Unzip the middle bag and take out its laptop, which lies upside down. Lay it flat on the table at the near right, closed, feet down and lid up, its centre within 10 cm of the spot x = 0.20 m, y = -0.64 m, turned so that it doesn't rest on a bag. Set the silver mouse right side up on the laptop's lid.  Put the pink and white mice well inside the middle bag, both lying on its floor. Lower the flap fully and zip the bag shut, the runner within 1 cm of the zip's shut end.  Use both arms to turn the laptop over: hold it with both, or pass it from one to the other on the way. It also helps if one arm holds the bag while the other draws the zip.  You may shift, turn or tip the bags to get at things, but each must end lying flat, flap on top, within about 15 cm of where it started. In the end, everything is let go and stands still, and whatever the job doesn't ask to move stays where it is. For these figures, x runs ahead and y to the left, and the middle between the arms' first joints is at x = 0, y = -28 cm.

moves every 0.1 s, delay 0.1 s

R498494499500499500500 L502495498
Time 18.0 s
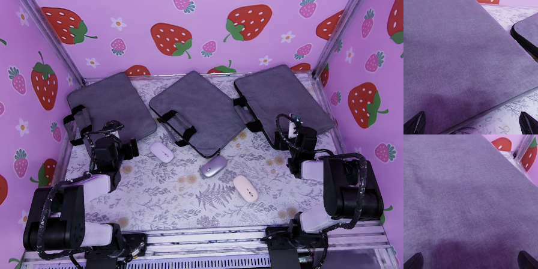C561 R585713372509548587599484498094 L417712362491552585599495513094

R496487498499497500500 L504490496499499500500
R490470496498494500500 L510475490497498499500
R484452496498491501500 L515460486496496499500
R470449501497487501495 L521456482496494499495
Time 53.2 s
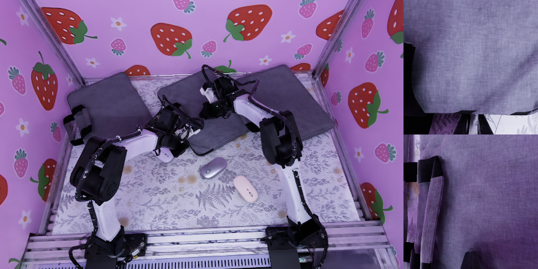C561 R495720394436574519573551546000 L480725363545585526553498415011

R550608435465505470500
R545597443469504473500
R539585450472504476500
R536576453474504478500 L496501507
R533570455475503480500 L492504512499501501500
R530567459477503481500 L488503520
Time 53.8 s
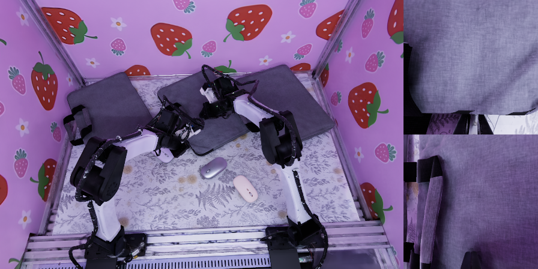C561 R495720394436575518573551546000 L481725362545586526553498415011

R528564463479503483500 L485503527
R525559466480503484500 L482503533501499500500
R523554469482502486500 L481503536503498500500
R522552470483502486500 L480503539504496501500
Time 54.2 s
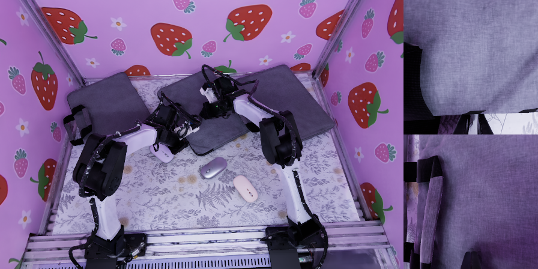C561 R495720394436575518573551546000 L479725365547586520549494413011

R521551471483502487500 L478503543504495502500
R521551471483502487500 L476503547505494502500
R521551471483502487500 L474504550506493503500
R522552471483502487500 L473504551508493503505
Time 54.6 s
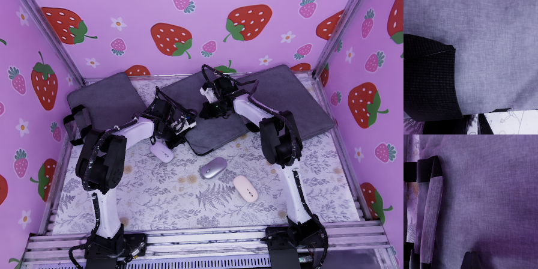C561 R495720394436575518573551546000 L476725370549586516547490413011

R522552471483502487500 L472504553509492504500
R522552471483502487500 L471504554509492504500
R522551471483502487500 L470504555510491505500
R521551471483502487500 L468504557510490505500
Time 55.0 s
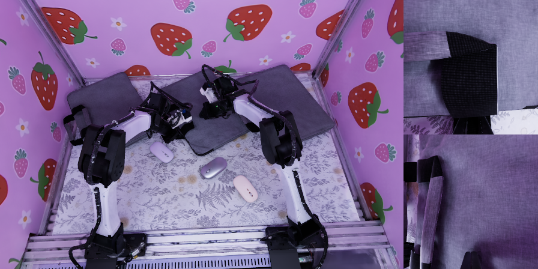C561 R495720395436575519573551546000 L473725375550585514548487413011

R521551471483502487500 L466505560511489506500
R521552470483502486500 L463505563512488506500
R521552469482502486500 L461505565513487507500
R521552469482502486500 L459505567514487507500
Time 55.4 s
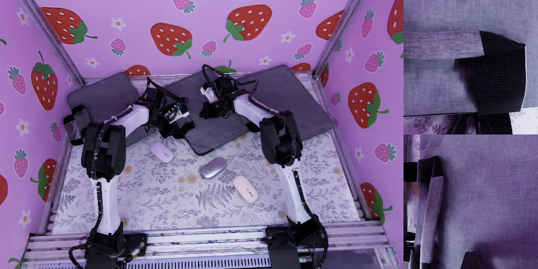C561 R495720395436574519573551546000 L470725380551585512548483414011

R521553468482502486500 L458505569514487507500
R521553468482502486500 L458504570515487507500
R521554468482502486500 L457504572516487508500
R521553468482502486500 L457505573517487508500
